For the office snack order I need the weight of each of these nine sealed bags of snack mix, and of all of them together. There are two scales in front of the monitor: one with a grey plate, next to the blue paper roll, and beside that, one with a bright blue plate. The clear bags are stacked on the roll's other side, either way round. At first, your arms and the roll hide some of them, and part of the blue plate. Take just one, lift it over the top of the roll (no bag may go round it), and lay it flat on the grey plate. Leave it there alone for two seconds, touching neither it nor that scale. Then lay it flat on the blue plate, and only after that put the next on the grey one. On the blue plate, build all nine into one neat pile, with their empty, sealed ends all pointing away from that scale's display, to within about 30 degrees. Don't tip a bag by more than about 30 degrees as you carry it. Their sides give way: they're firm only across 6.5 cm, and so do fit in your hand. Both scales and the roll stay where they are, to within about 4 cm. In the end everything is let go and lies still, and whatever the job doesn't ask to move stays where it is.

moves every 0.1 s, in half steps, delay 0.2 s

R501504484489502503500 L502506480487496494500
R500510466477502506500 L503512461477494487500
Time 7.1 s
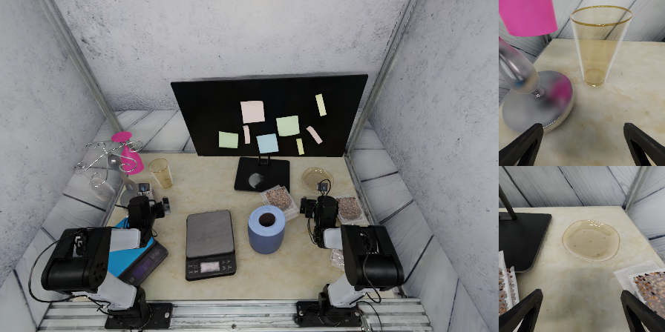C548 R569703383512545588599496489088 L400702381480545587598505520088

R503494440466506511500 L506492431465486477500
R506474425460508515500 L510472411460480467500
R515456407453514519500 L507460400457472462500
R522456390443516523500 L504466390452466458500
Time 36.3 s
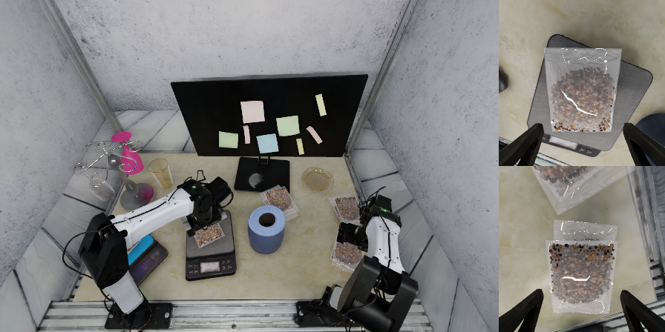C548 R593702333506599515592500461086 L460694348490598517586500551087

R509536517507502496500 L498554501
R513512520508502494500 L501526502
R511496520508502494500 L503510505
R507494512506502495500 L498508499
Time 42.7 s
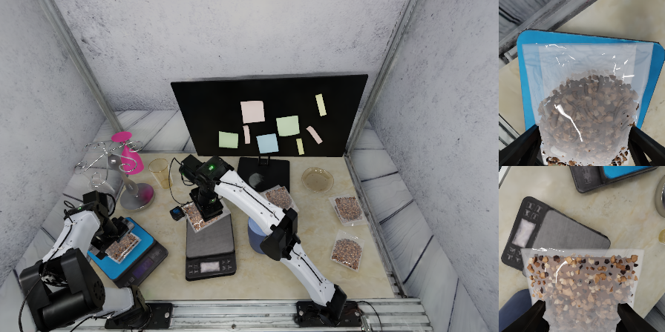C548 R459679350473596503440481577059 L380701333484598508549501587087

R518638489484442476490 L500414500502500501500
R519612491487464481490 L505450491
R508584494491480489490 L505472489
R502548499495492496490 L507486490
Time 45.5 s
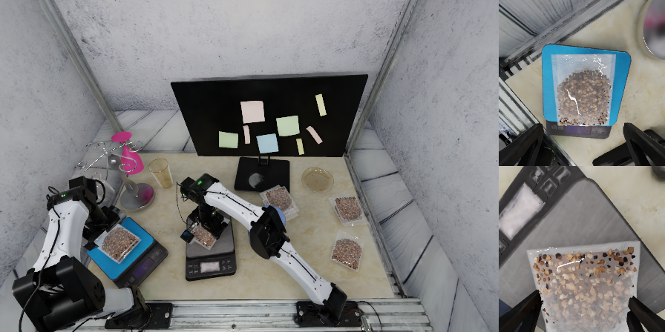C548 R462704347491599485421502561086 L379685334483598509549500587087

R592378494506602495500
R593406495504602495500
R592418494505602497500
R596422493506602500500
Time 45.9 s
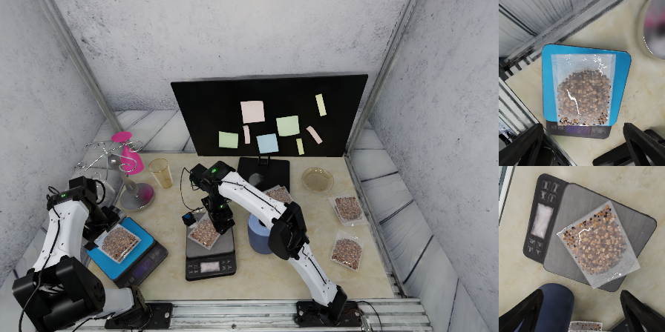C548 R471687346487599492451501587086 L379685334483598509549500587087

R592418498511600505500
R594420501514600508500 L524500503500496500500
R598426500514600508500 L546500506500490500500
R612436496514596510500 L590500512500490500500
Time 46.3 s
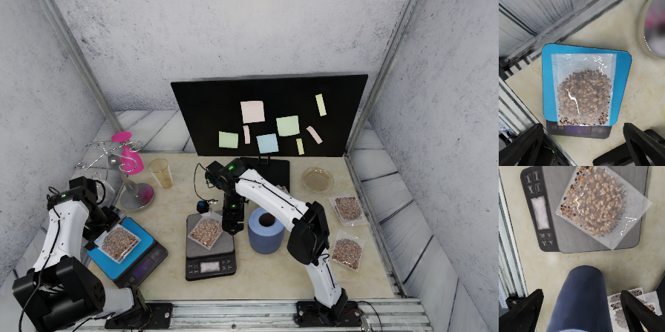C548 R487680344491599495502505600086 L380685334484598509549500587087

R621442494516594511500 L617498512499488502500
R645450489514582510500 L634498513498508501500
R658456489514572508500 L636500513495524503500
R669466486513570504500 L617500512493546502500
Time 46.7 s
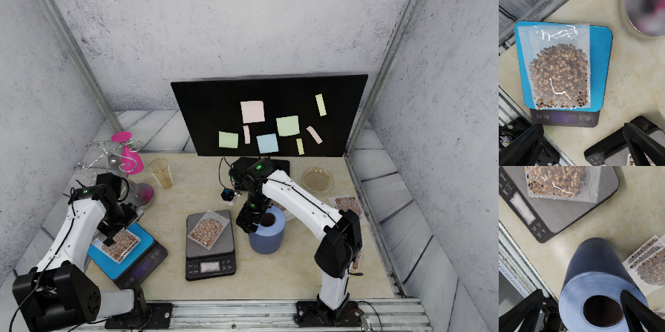C548 R506676342491600500546504589086 L396686338486598510554499584087

R670474484512570502500 L604500516493562502500
R668486481511574499500 L587498522496572501500
R669494480509578497500 L584496525498580499500
R665502480510582495500 L584496527501584498500
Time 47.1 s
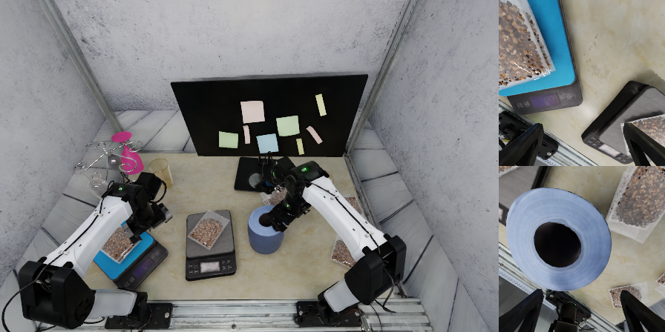C548 R529673341490599504573504568086 L416687339488599511572501569087

R658508482512584493500 L586496528501588496500
R655520486517584493500 L587498530504588495500
R652530493521584492500 L589498531506588495500
R650548501524582488500 L595500532509588497500
